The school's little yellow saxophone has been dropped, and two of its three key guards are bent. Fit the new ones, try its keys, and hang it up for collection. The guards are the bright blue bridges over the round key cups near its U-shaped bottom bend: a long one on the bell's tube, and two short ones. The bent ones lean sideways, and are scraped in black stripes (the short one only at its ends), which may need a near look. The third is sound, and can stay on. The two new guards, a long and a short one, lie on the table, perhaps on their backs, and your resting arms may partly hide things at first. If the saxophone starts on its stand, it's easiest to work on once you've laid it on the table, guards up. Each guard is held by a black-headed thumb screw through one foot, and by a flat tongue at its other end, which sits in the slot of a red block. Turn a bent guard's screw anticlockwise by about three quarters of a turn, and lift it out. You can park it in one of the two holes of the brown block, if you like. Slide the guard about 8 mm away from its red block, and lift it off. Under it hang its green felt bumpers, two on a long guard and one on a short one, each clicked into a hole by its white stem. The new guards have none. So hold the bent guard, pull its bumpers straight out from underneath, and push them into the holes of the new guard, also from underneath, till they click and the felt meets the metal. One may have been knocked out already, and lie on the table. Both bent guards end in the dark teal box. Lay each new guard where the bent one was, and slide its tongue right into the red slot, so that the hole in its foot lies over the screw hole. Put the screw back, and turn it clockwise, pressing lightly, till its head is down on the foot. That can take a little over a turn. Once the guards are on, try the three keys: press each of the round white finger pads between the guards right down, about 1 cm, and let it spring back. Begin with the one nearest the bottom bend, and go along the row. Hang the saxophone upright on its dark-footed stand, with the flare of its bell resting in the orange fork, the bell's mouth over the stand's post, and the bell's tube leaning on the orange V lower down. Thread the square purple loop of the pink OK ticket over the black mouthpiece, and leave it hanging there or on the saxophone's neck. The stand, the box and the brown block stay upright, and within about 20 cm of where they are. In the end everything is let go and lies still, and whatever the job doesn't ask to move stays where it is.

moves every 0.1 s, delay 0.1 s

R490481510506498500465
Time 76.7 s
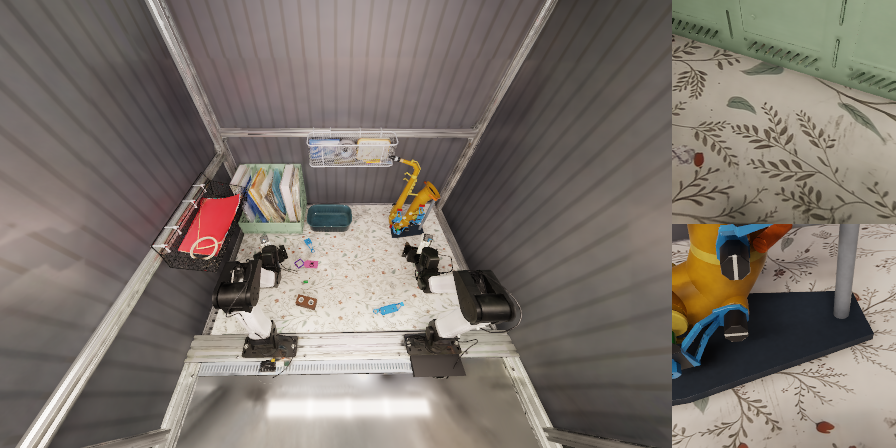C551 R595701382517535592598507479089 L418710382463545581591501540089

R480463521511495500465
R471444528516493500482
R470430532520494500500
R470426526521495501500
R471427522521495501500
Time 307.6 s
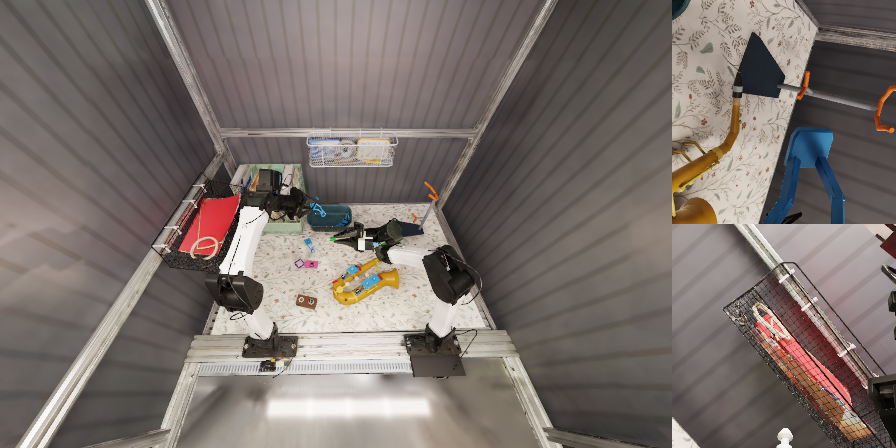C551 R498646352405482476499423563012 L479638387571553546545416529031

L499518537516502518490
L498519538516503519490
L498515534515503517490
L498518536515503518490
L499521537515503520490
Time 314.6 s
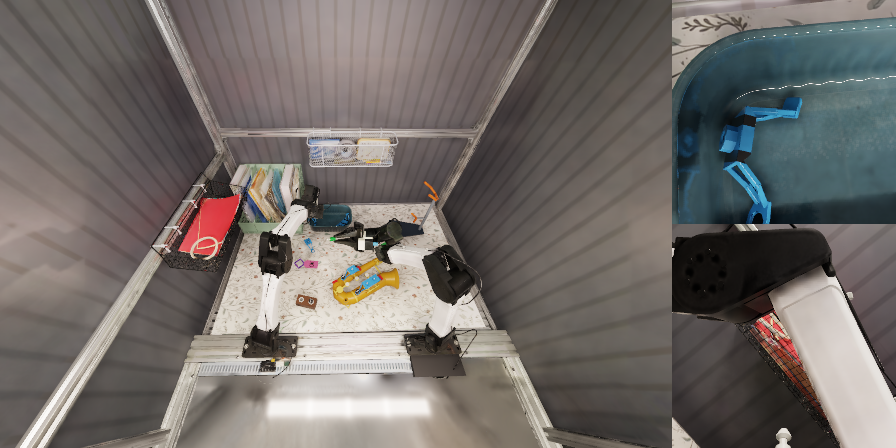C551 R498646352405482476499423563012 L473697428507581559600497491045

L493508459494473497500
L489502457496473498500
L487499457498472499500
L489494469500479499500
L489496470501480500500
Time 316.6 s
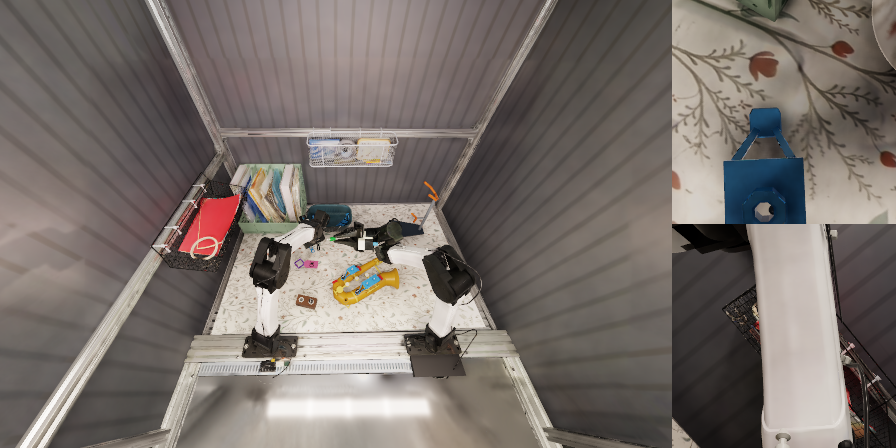C551 R498646352405482476499423563012 L467710395476587543586499550045

L495492491
L495492491
L496492493
L497496495
L498500496
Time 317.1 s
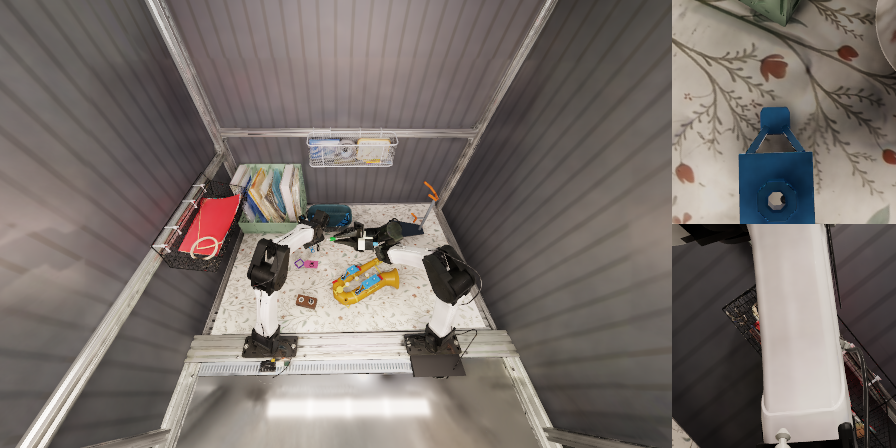C551 R498646352405482476499423563012 L466708394475586544586498551045

L499503497
L500503498
L500502499
L500502500
L500502500
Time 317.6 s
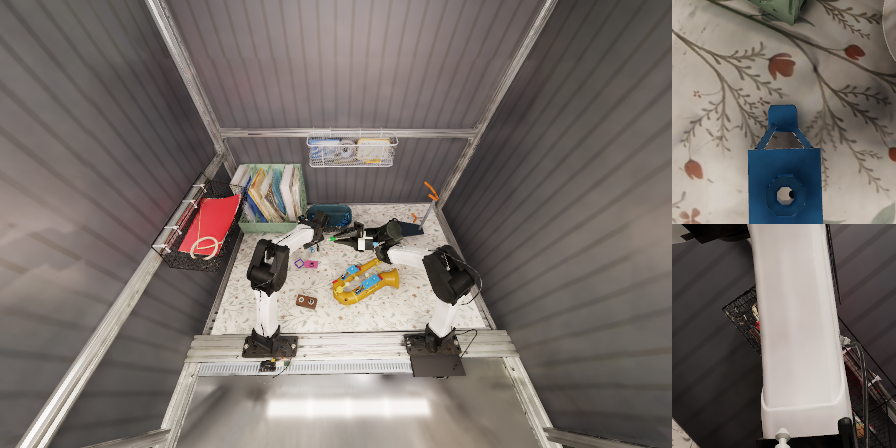C551 R498646352405482476499423563012 L465707393474586544586499552045

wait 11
L497508503499499500513
L493514506499498500513
L492519509499498500508
L493521509
L493517509
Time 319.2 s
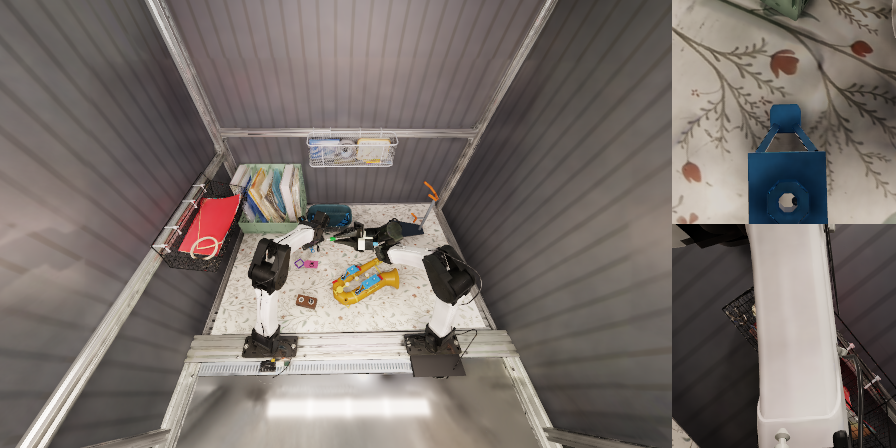C551 R498645352405482476499423563012 L465710393473587542585501552058

L494514509
L496513508
L496514507
L496515506
L496515506
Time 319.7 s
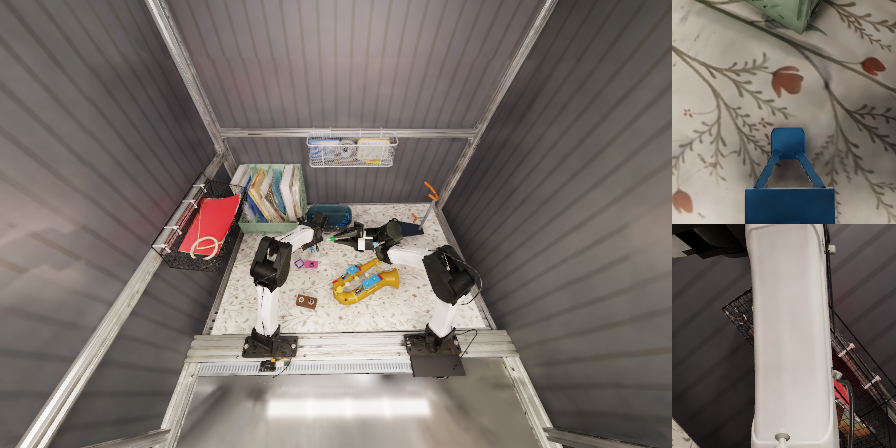C551 R498645352405482476499423563012 L463714396473586543585500553058

L495515506
L496513505
L497511503
L498508502
L498508502
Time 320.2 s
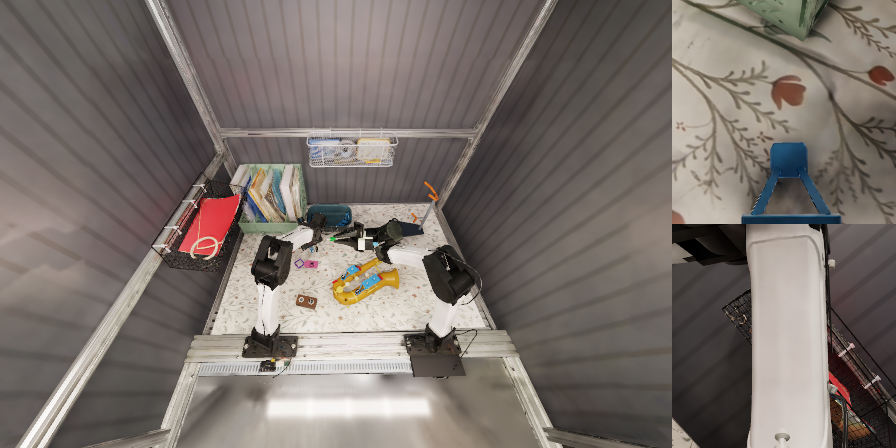C551 R498645352405482476499423563012 L463716397473586543585500553058

L498507501
L498507501
L498507501
L499505501
L500502500
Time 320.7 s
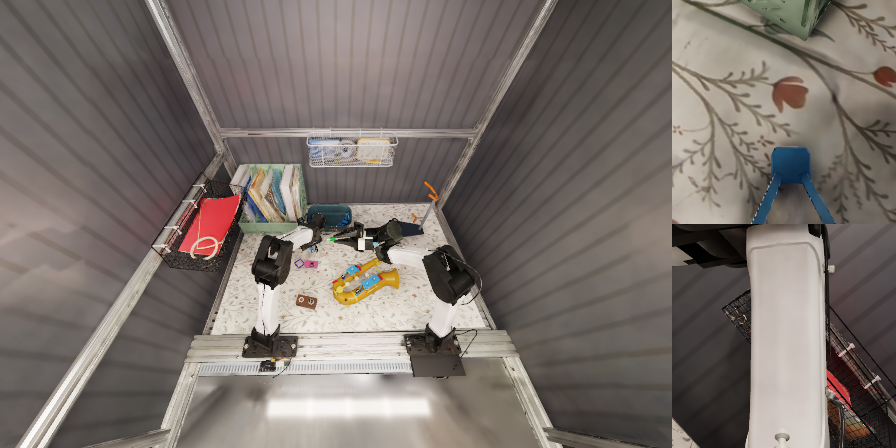C551 R498645352405482476499423563012 L462718397473587542585500553058

hold
hold
hold
L500499500500499500460
L500499500500499500460
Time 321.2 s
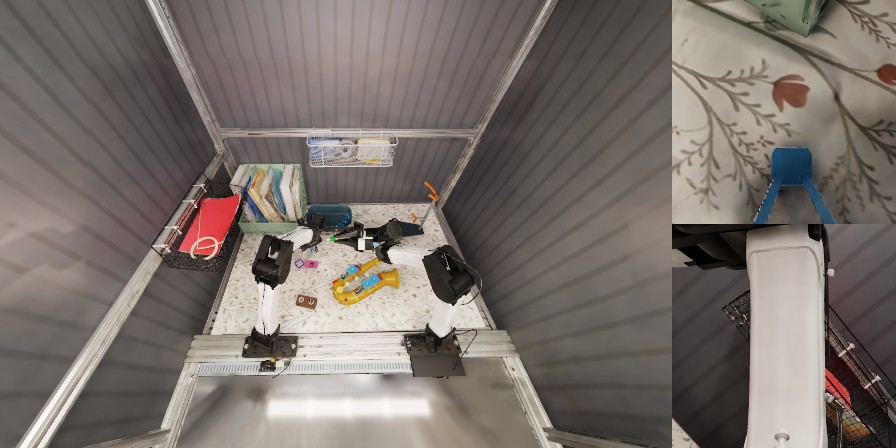C551 R498645352405482476499423563012 L462718397474587542585500553049

L500499500500499500460
L500499500500499500469
L500499500500499500469
L500499500500499500469
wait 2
L501483501
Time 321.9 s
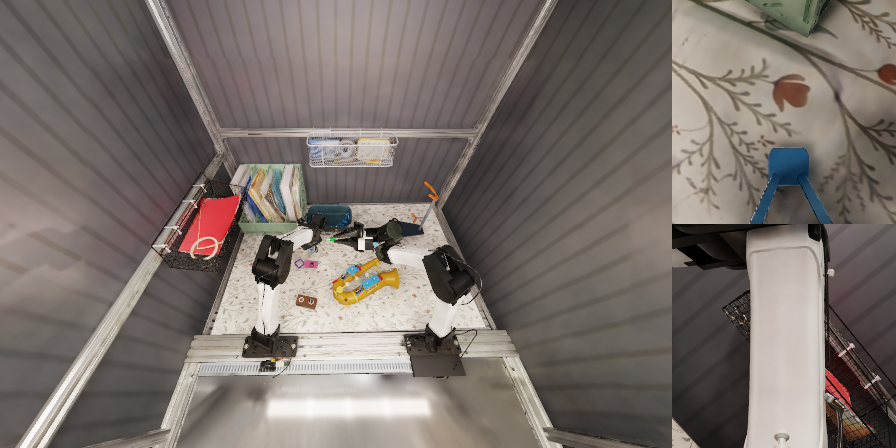C551 R498645352405482476499423563012 L462718397474587542585500553031

L501469501501500499490
L506459501502499492490
L510454500504499485490
L513453499505498478490
L515454499506498474490
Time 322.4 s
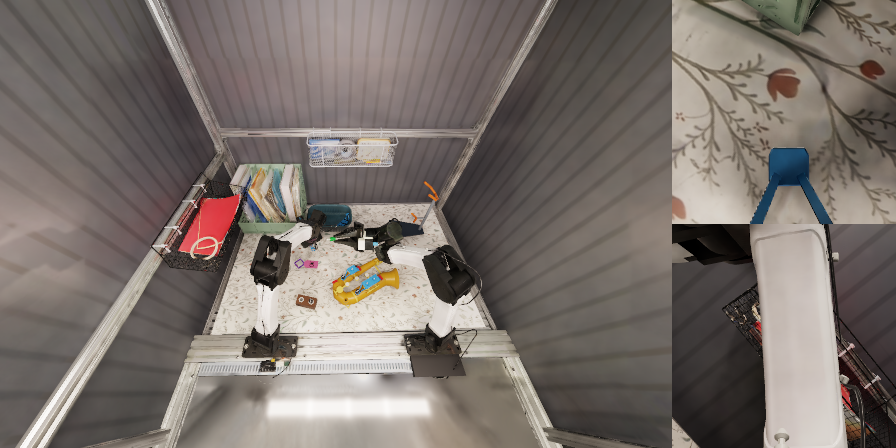C551 R498645352405482476499423563012 L464712397479589540584496554031

L517457500506499472490
L520460498505500472490
L522461495505501471490
L523460493504501471490
L523458491504502471490
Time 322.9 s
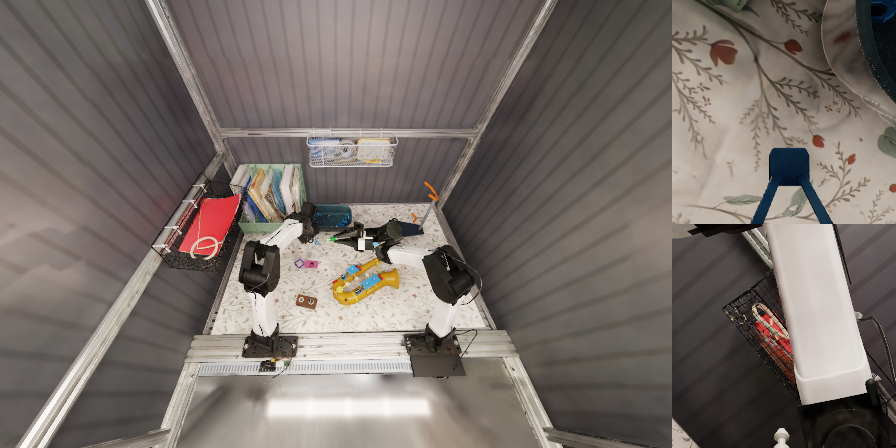C551 R498645352405482476499423563012 L468701396505590543577469556031

L522456491505502471490
L522454488505503471490
L522452487505504471490
L522448488506505471490
L522445487506506470490
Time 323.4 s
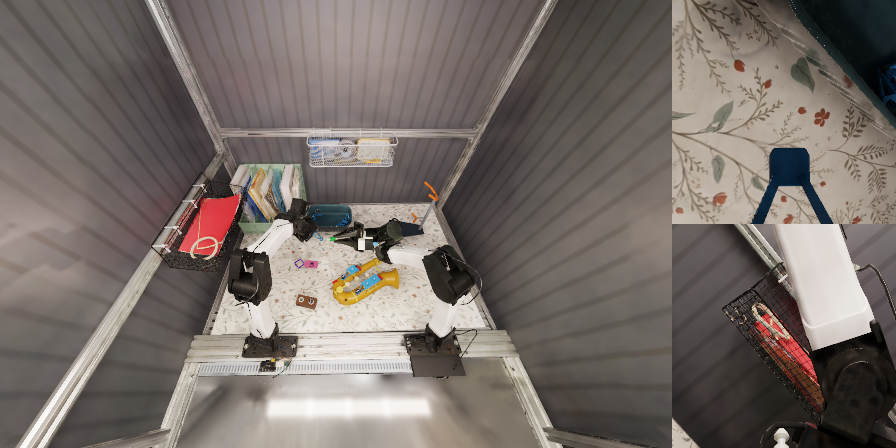C551 R498645352405482476499423563012 L474689392532584544563446556031

R509503512498504499490 L520448486506506473490
R517506525496508499490 L518451485506506475490
R523508534494511499490 L517454485506507477490
R524510537492512499490 L515454484506507478490
R522513537490512499490 L514453483506507479490
